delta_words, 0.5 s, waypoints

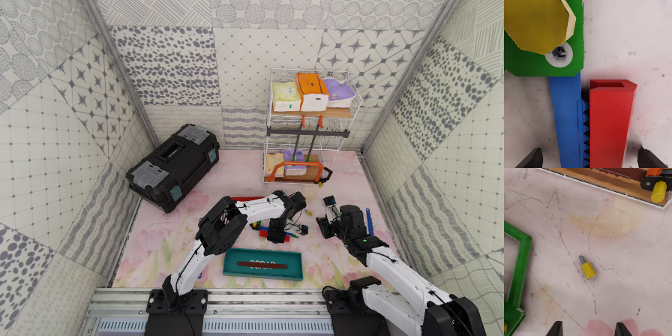R 292 796 391, -22 67 71, 95 -2 32, 39. L 110 877 364, 0 100 0, -19 0 -98, 72. Camera 894, 1 78 63, 100 -1 0

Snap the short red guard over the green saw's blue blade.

R tipaway 0 open 1 L left 4 down 3 near 1 tipleft 1 close 5
